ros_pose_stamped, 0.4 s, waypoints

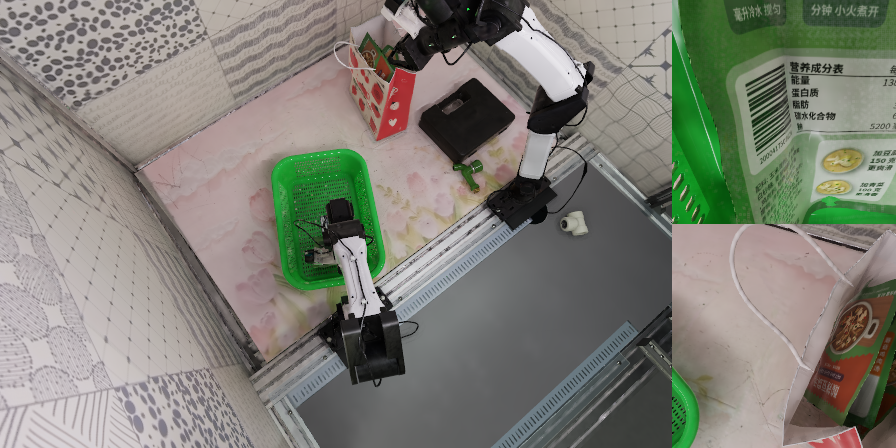R 398 -90 358, 60 22 -77, 31 -95 -3, 29. L 126 218 55, -8 -14 -99, 84 -54 1, 43. Camera -15 389 1033, 24 -19 -95, -59 -81 1
right_pose: {position: {x: 0.3977, y: -0.0899, z: 0.3578}, orientation: {x: -0.929, y: -0.144, z: -0.334, w: 0.069}}
right_gripper: {position: 0.0294}
left_pose: {position: {x: 0.1263, y: 0.2178, z: 0.0554}, orientation: {x: 0.876, y: 0.476, z: -0.071, w: 0.044}}
left_gripper: {position: 0.0434}

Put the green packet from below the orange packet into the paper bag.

right_pose: {position: {x: 0.3976, y: -0.0897, z: 0.3577}, orientation: {x: -0.929, y: -0.144, z: -0.333, w: 0.069}}
right_gripper: {position: 0.0297}
left_pose: {position: {x: 0.1271, y: 0.2183, z: 0.0496}, orientation: {x: 0.878, y: 0.472, z: -0.062, w: 0.040}}
left_gripper: {position: 0.0438}
